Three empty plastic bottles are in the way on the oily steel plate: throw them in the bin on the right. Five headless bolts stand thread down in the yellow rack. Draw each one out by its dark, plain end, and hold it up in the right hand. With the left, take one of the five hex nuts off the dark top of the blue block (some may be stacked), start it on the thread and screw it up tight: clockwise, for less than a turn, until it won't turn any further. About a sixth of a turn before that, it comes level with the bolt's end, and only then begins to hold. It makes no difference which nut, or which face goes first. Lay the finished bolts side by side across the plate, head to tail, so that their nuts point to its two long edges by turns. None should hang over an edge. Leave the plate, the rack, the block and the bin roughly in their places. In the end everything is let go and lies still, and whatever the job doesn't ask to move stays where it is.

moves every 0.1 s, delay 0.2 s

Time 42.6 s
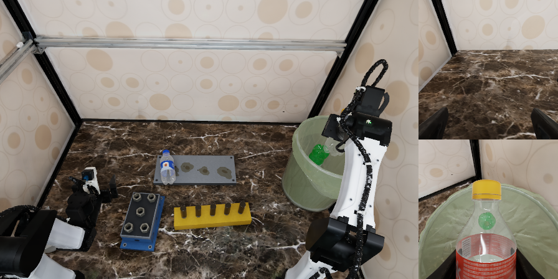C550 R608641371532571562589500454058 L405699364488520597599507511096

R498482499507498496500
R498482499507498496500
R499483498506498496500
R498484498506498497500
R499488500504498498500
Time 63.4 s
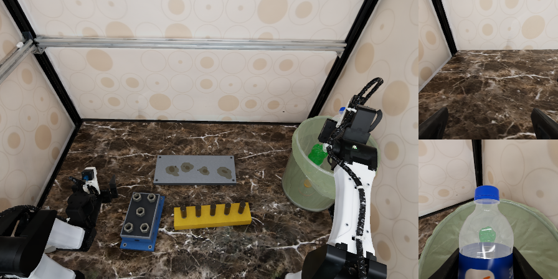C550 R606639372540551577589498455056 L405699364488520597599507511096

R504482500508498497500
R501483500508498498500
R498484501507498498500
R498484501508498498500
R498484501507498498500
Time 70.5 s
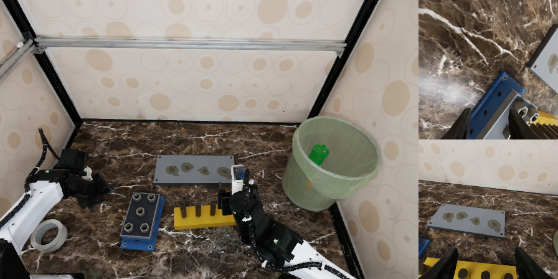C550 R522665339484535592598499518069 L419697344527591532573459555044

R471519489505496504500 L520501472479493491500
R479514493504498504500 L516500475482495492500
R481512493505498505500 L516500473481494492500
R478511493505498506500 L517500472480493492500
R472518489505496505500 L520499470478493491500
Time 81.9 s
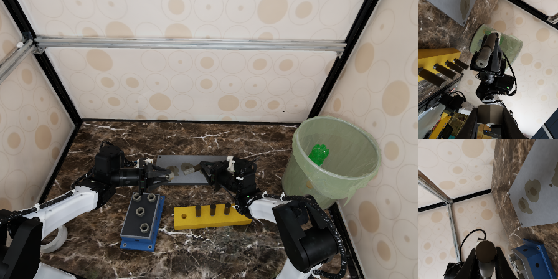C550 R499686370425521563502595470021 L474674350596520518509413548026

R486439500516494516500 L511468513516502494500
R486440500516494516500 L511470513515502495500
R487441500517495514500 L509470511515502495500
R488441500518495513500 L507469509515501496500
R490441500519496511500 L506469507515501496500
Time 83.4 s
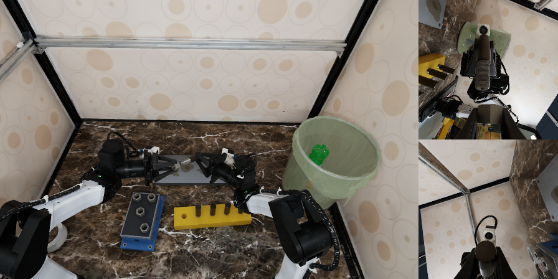C550 R495674372419503558485596475021 L479666355598511518504406534026

R502500501
R501504502
R501505502
R501505502
R501505502 L499500500
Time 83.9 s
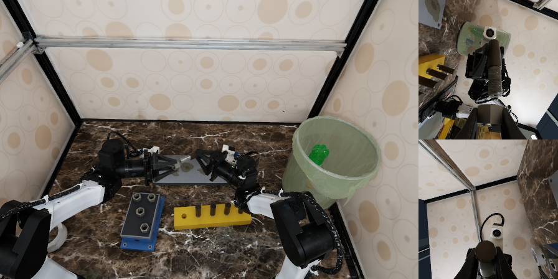C550 R495670371419498558483597480021 L479666355598510518504406534026

R501505502 L498500501
R501505502 L498500500
R501505501 L498500500
R501505501 L498500500
R500505501 L498501501
R500505500 L498501501
R500505500 L498501500
R500504500
R500504500
R500504500 L499501500
R500504500 L498502500499499500500
R500504500 L498502501
R500504500 L498502501
R500503500 L498502501
R500503500 L498502501
R500503500 L498502501
R500502500 L498502501
R500502500 L498503501
R500502500 L498503501
L499503500
L500503500
R500502500
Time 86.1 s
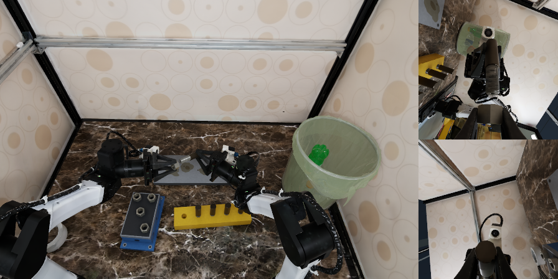C550 R495670371419499558484597480021 L479666355598510518504406534026

R500502500
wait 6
L499500500
L499500500
hold
hold
hold
hold
R497501498500500500490 L499500500500500500490
R495500496500499500490
R493500495500498500490
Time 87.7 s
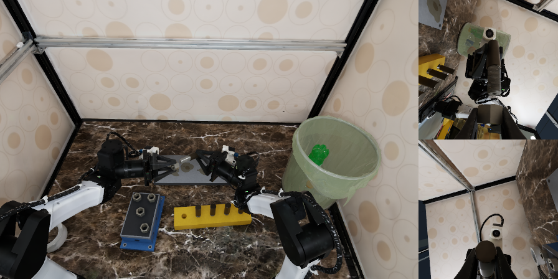C550 R495670371419499558484597479021 L479667355598511519504406535026

R491501493
R489501492500497500490
R489501492
R492500494
R493499495500498500490
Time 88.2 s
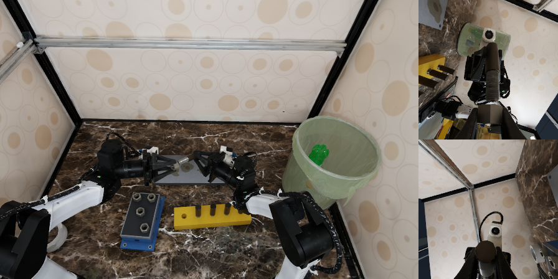C550 R493670370418499557484596479021 L478667355598511519504406535026

R494498495
R493498494
R493498495
R495497496
R498497498
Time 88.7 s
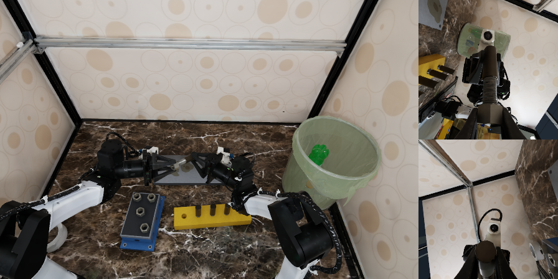C550 R491671368416499555485596479021 L478667355598511519504406535026

R499497498
R499497498
R499497498
R499497498
R499498498
R499498498
R500498499
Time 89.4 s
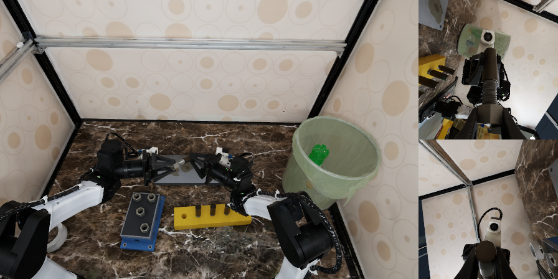C550 R490671368416499555485596478021 L478667355598511519504406535026

R501498499
R501498499
R501498499
R501498499
R501498499
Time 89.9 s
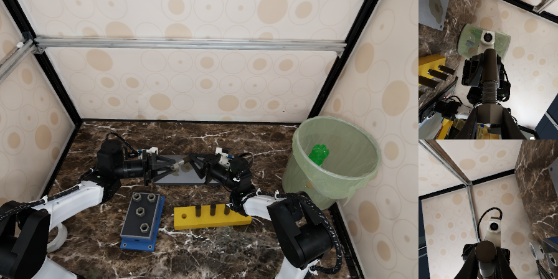C550 R489671368416499555485596478021 L478667355597511519504407535026

R500498499
R500498499
R500498500
R500498500
R500498500
R500498500
R500498500
R500498500499498499490 L500500501503501503490
L501500502506502506490
R500498501497498497490 L502500503510504510490
R499497501496498496490 L503499504514505513490
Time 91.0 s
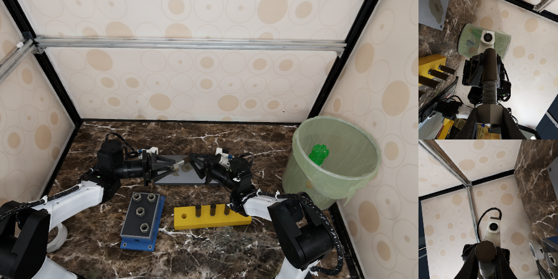C550 R490671368416500555485596477021 L478667355598512519505406534026

R498498501495497495490 L502500505517505516490
R497500501494496494490 L502502506519505518490
R497503501493496493490 L502506506520505519490
R497507500491495492490 L503509506520505521490
R497509500490495491490 L502511506520506521490
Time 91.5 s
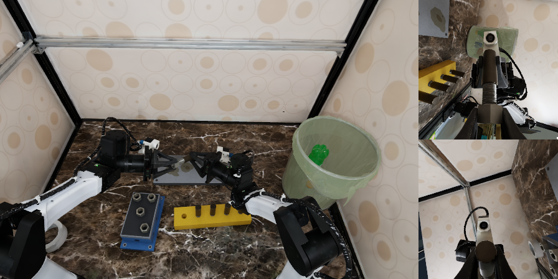C550 R490668368416504555488596475021 L479665356596522515520403516026

R497511500490495491490 L502513505519506522490
R496512499489495491490 L501514504519507522490
R496512498489494491490 L500513503519507522490
R496510498489494492490 L501512503519508522490
R497509497490494492490 L501510503520508521490
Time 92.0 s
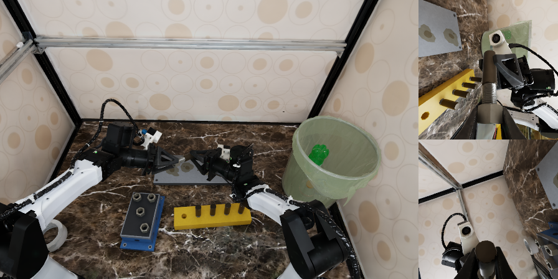C550 R491668368416513553495595468021 L479665357591538516539408492026

R498508497490494492490 L502510502520508521490
R498508497490495492490 L502509502519508521490
R498507497490495492490 L501508502519508521490
R498505497490495492490 L501506503519508521490
R499506498490495492490 L501506503519508521490
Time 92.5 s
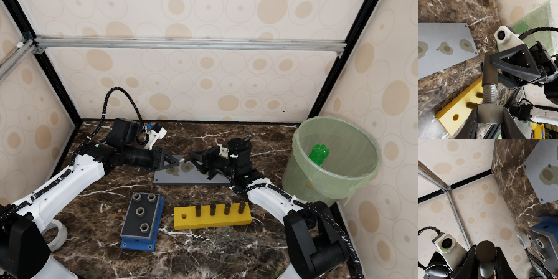C550 R490670368416525547504591459021 L479666357581555521559427465026

R499506498490495493490 L501506502519508521490
R499506497490495493490 L501507502519508521490
R498507497489495493490 L500506502519508522490
R497506498490495494490 L499505502519507522490
R496505500490495494490 L497504503520507522490
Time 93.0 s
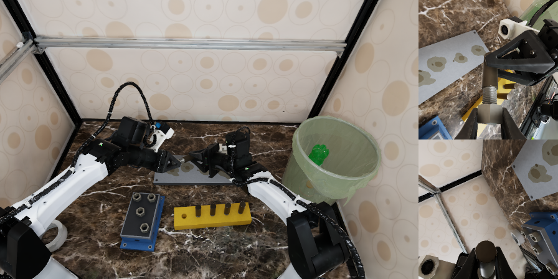C550 R490670368417536543513587452021 L480666357570566528567453443026

R495506500490494495490 L495505503520506523490
R494506500489494495490 L495505503520506523490
R494507499489494495490 L495505502519505523490
R495507498489494495490 L495504501519505522490
R495507498488494495490 L496505501519506522490
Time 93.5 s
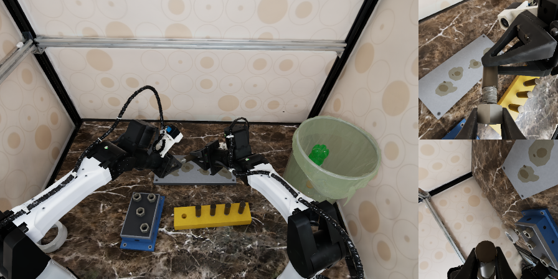C550 R491670368420546538521581446021 L480666357558571540568485428026

R495509498487495495490 L496506501519506522490
R496511497486495494490 L496508501519506523490
R496513497486495494490 L496510501519506523490
R497513496486496494490 L497510500519506524490
R497513496486496494490 L497510501519506524490
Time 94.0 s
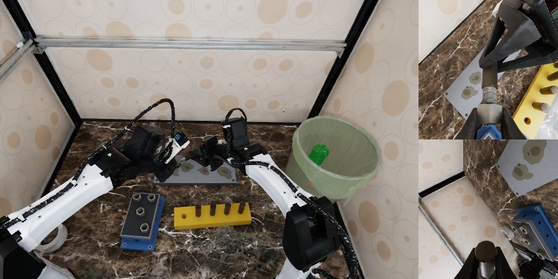C550 R491668368422553532528576442021 L480664358546570554562518424026

R500500500500500500490 L500500500500500500490
R500500500500500500490 L500500500500500500490
R500503499 L500502499
L502500499
hold
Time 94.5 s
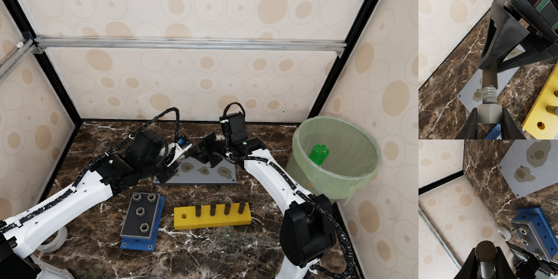C550 R490666369423555532532577445021 L480663358542566562562529427026

R501509497495500499535 L504486505504500496490
R503517493492499497535 L507471509509500492490
R504522491490499496523 L509465511511499491490
R505530489486499494500 L511454516516498488490
R505532487486499494500 L511446518518498486490
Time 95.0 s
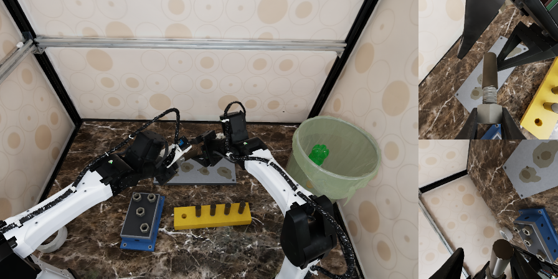C550 R490664370422552534531579448055 L480664357542568560561528426026

R515525484486499494500 L510447519518498486490
R525518480486499494500 L510447519518498487490
R535517471491498490500 L510454521517494484490
R541519465497496486500 L509461524516490481490
R537532461501495482500 L508471530515484477490
R532546462501495478500 L507478534515479474490
R527558467502496476500 L506480538515475471490
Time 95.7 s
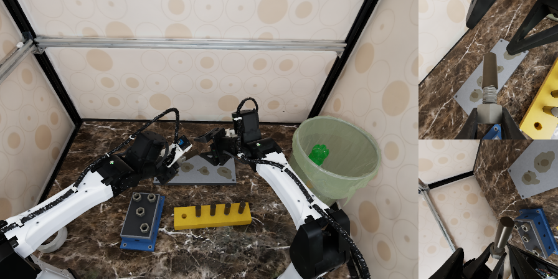C550 R498655366423550539533584457055 L481665358544566561563526427026

R525560471503497475500 L507480542516473469490
R523560473505497475500 L509480544516473468490
R519554474507497475500 L510481545516472468490
R515553475509497476500 L509482544516472468490
R514554476510497476500 L508482543517471468490
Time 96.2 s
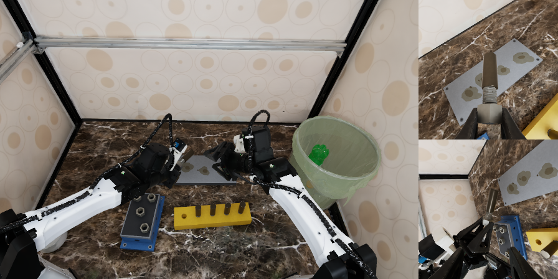C550 R506658356430554547548584475055 L479676362538563568580514442026

R513557478510498476500 L507483542517471468490
R512557479510499475500 L506483542517470468490
R509556481511499475500 L504484541516470469490
R508556482512500475500 L503485541516470469490
R507556484512500475500 L502489539517471471490
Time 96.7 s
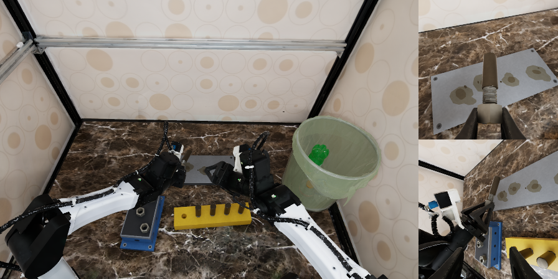C550 R508664345439552560566575502055 L480691371528559576595495469026

R507556486512501475500 L501494538517472472490
R508550492506503479500 L502484532517477477490
R507550493507503479500 L502484527517482481490
R506551491509503478500 L502483525518485484490
R504556486511502476500 L502483522518487487490
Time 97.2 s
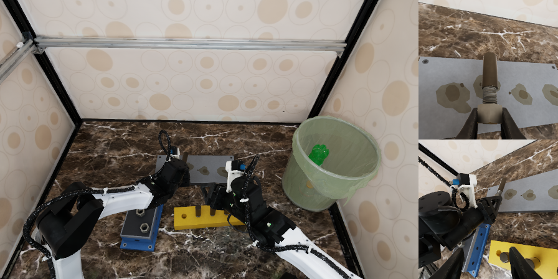C550 R506671339444546569576561521055 L480704377518557580597479493026

R504556486513502475500 L501486517515489490490
R504553489515503475500 L499486513512491493490
R504551490516504475500 L499485512511492494490
R503550490516504474500 L499485513511493495490
R503551491516505474500 L499489512510493496490
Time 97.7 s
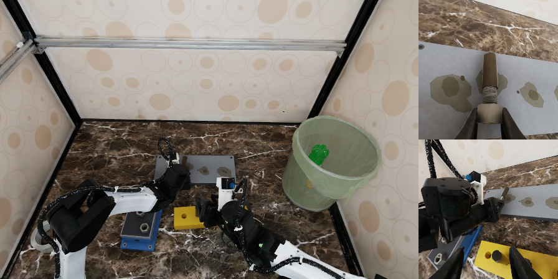C550 R502678333448535578583541537055 L480712377516558580597475499026

R507546495511506477500 L499487512510493496490
R509543496510506479500 L500487512510494496490
R509540497509505480500 L499489512509494497490
R508544494507504480500 L499492511508494497490
R508546494505504479500 L499494510508494497490
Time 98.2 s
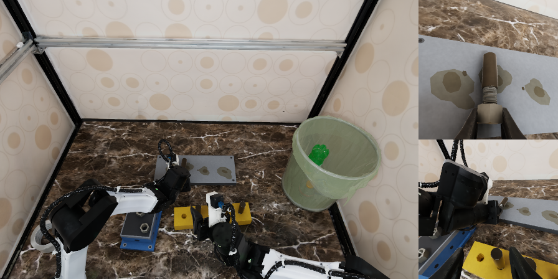C550 R498683329453523585588520543055 L480714376515559579597475499026

R510540497502504482500 L498496509507495498490
R511537499499504484500 L498499508506495499490
R513538500497504484500 L497502507505495499490
R512542499495503483500 L497505506504495500490
R512545498494503482500 L497506506504495500490
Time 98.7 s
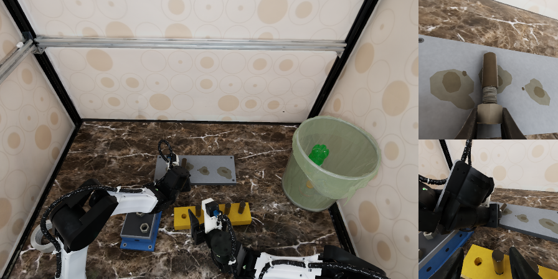C550 R497684328455515588589512544055 L480714376515559579597475499026

R512547497493502482500 L497505506504495500490
R511543497493502483500 L496505506504495500490
R508532498495501487500 L496505506504495500490
R505520498496501491500 L496505506504495500490
R503513498497500494500 L496505505503495500490
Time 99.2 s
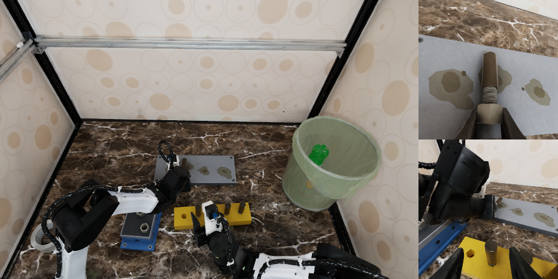C550 R499691328458521588591506541055 L480714376515558580597475500026

R502507499498500496500 L496504504503496500490
R501503500 L495503503501497500490
L496503501
R499497500 L496502500
R499497501 L496502500
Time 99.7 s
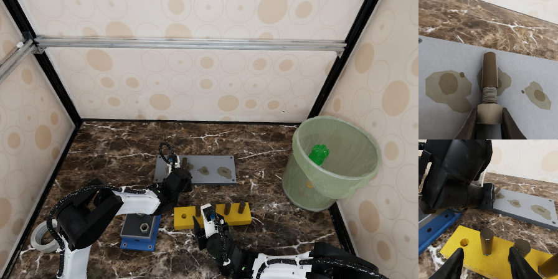C550 R500696327460527588591500541055 L481715377514555582597475501026

R499496501 L496502500
R499496501 L496502500
R499496501 L497502500
R499496501 L497502500
R499497501 L497502500
R498497500 L497502500
R498498500 L497502500
R499498500 L497502500
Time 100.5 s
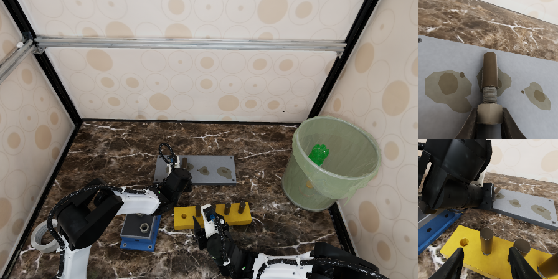C550 R500695327460527588591500541055 L481715377514555582597474501026

R499498501 L497502500
R499498500 L497502500
R499498500 L497502500
R498498500 L498502500
R499498500 L498502500
R499498500 L498501500
L498502500
L498501500
L498501500500500501518
L498501500500500501518
L499502499500500501514
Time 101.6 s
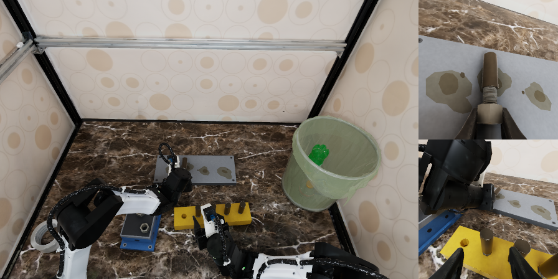C550 R500695327460527588591500541055 L480715377514555582597474501026

L508502495
L511502493499503500500
L508502495499503500500
L507502495499503500500
L506502496
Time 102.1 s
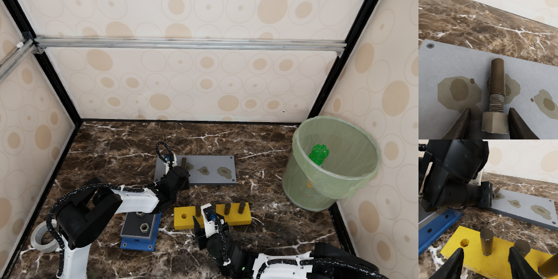C550 R500695327460527588591500541055 L477715379510555583597475504043

L504489496
L502476497498501499500
L495465492492499496500
L489453488486497492500
L486449486483494487500
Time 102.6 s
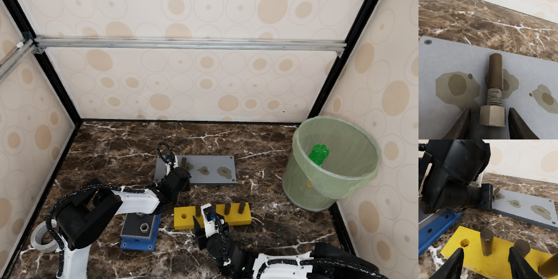C550 R500695327460527588591500541055 L478715377510557581597477504043

L483454484480493485500
L478469481477491485500
L476481476475491486500
L478484474474490486500
L480481474475490485500
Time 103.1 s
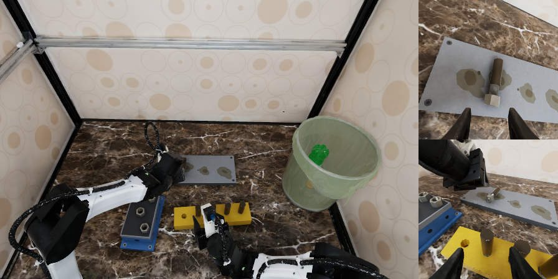C550 R500695327460527588591501541055 L473701373512572569593468517043

L482477476477489484500
L482477476478488484500
L483478475478487484500
L484479475478487484500
L484480475479487484500
